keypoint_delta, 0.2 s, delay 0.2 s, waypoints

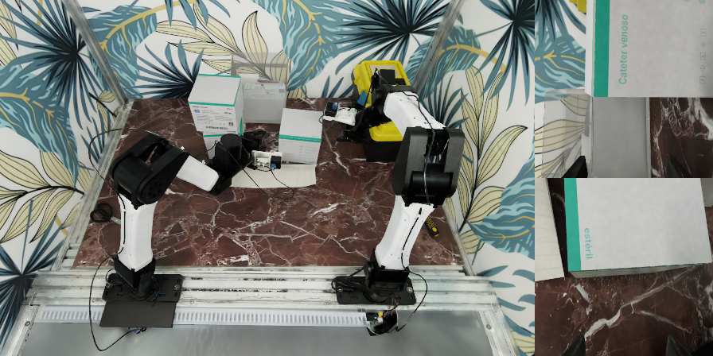R 223 689 643, -44 82 35, 22 -28 93, 56. L -21 729 640, 55 24 80, -2 96 -27, 55. Camera 832, -1 83 56, 100 1 0

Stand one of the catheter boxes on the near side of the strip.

R498504501501499500498503492 L502503500501506497503497500
